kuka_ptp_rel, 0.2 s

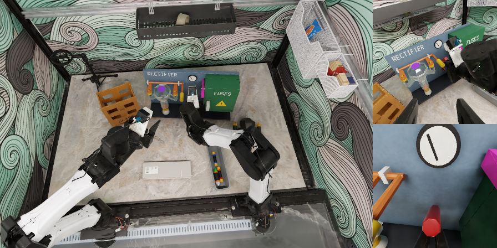R joints 38 108 59 26 39 15, 453 -83 148, 95 -5 -31, -5 -100 1, 5. L joints -43 58 47 -4 -10 8, 283 76 294, 80 -53 -27, -58 -79 -17, 49. Camera -103 -26 992, 46 -2 -89, -7 -100 -1

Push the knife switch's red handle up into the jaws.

R: PTP_REL {A1 1.53, A2 -1.76, A3 -2.08, A4 -0.50, A5 1.38, A6 0.88}
R: GRIP(4.5)
L: GRIP(49.5)
